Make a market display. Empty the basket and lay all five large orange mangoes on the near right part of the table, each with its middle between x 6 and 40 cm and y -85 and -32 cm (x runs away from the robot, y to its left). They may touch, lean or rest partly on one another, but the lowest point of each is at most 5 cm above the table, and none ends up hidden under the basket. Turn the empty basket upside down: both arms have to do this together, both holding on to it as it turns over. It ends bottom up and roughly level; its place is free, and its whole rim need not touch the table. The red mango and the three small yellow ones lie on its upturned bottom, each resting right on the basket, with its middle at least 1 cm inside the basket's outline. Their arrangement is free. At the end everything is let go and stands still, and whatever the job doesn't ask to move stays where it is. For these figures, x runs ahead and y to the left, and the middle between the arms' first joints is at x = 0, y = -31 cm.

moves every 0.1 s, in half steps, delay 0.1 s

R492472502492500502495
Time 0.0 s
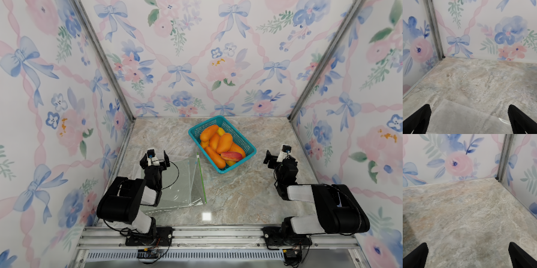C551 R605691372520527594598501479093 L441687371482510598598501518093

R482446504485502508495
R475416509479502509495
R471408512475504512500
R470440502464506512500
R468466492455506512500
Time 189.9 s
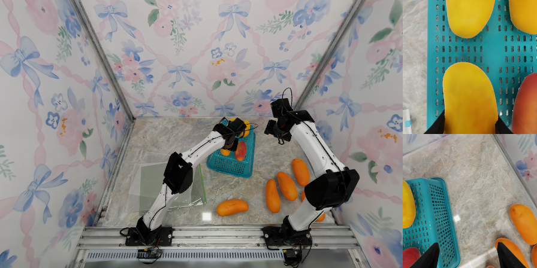C551 R596659381526586545588498453067 L538687382516588544596497471047

L499502502500502500517
hold
L500494500
L500490500
L496454495
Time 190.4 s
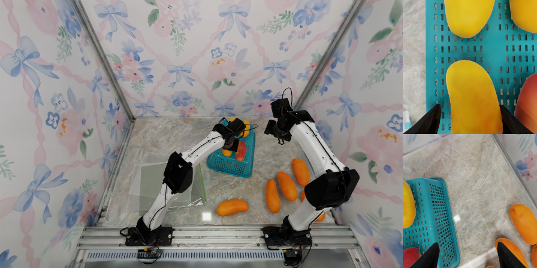C551 R596659381526586545588498453067 L538688382516589543595497470069

L494418490504500497500
L495394488508496493500
L491402484508494493500
L477420479505492496500
L467420477506488497500
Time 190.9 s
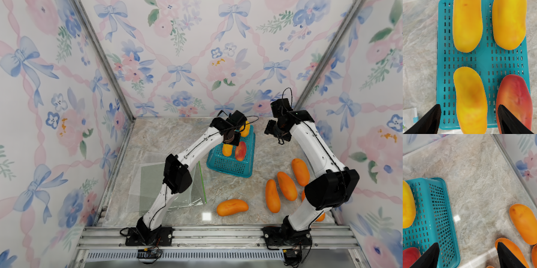C551 R596659381526586545588498453067 L538672382521585548595493471069

L445430475503486499500
L430438474499486502500
L414458474493484508500
L404480475488482514500
L404498475485484515500
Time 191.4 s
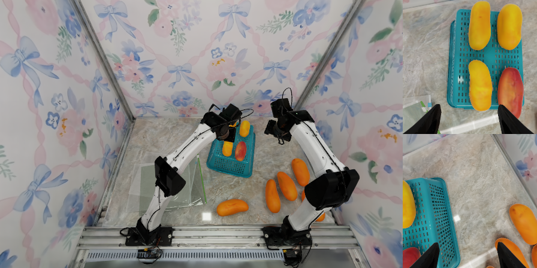C551 R596659381526586545588498453067 L528660379520584550597492476069

L405508469485484515500
L406504468490486510500
L410494469497486505500
L419488477502486501500
L437486486505488498500
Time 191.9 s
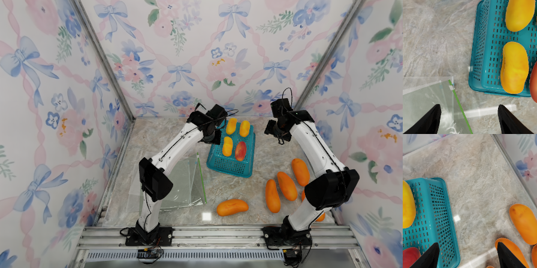C551 R596659381526586545588498453067 L508661372509590544599498485069

L451490494505490498500
L472498501503494499500
L477500501502494501500
L479500500
L475502496
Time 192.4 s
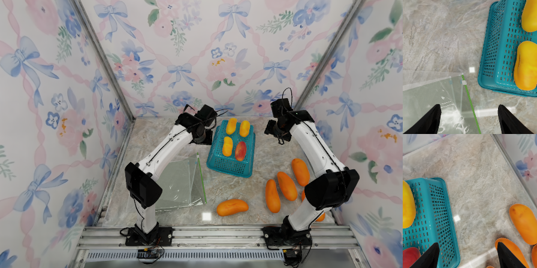C551 R596659381526586545588497453067 L501660371508589545599497489069

L476496494502496501500
L480494496
L481496497
L481500497502496501500
L483500498
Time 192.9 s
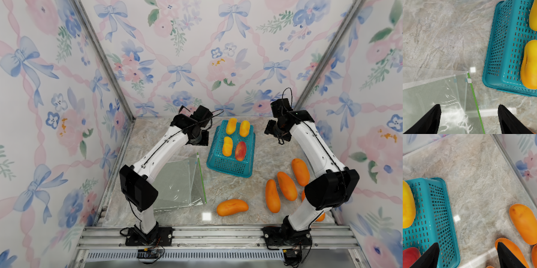C551 R596659381526586545588497453067 L496660370507589546600497492069

L489500499
L494498499
hold
hold
hold
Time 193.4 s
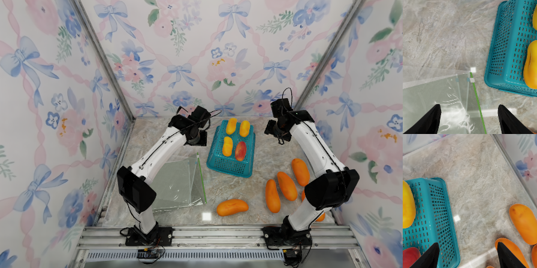C551 R596659381526586545588497453067 L495660370506588546600497492069

hold
hold
hold
hold
hold
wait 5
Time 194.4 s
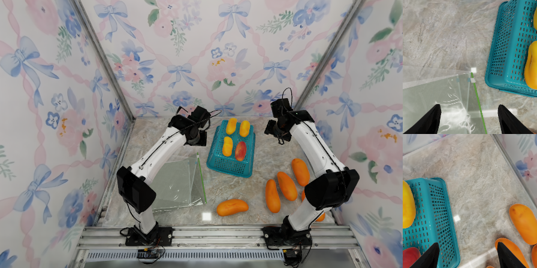C551 R596659381526586544588497453067 L495660370506588546600497493069

done
